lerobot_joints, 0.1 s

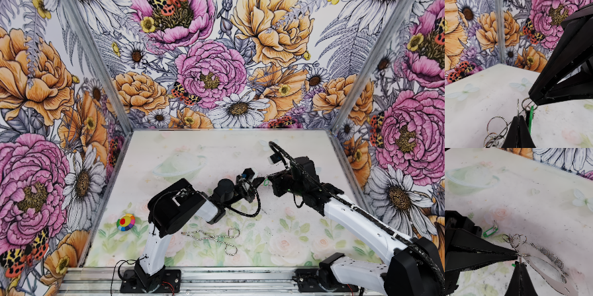R joints 25 70 46 -16 -9 -4, 317 -130 171, 63 45 -63, 56 -83 -4, 1. L joints -46 118 47 71 14 -1, 328 -100 139, 50 -86 -1, -86 -50 1, 2. Camera -138 58 886, 65 0 -76, 0 -100 0
{"right_j1.pos": 24.8, "right_j2.pos": 69.9, "right_j3.pos": 45.9, "right_j4.pos": -16.0, "right_j5.pos": -8.8, "right_j6.pos": -3.6, "right_grip.pos": 1, "left_j1.pos": -46.4, "left_j2.pos": 118.4, "left_j3.pos": 47.3, "left_j4.pos": 70.9, "left_j5.pos": 13.6, "left_j6.pos": -1.0, "left_grip.pos": 2}

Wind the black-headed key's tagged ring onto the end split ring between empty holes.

{"right_j1.pos": 24.8, "right_j2.pos": 69.9, "right_j3.pos": 45.9, "right_j4.pos": -16.0, "right_j5.pos": -8.8, "right_j6.pos": -3.6, "right_grip.pos": 0, "left_j1.pos": -46.7, "left_j2.pos": 118.0, "left_j3.pos": 47.2, "left_j4.pos": 70.3, "left_j5.pos": 14.0, "left_j6.pos": -0.7, "left_grip.pos": 0}
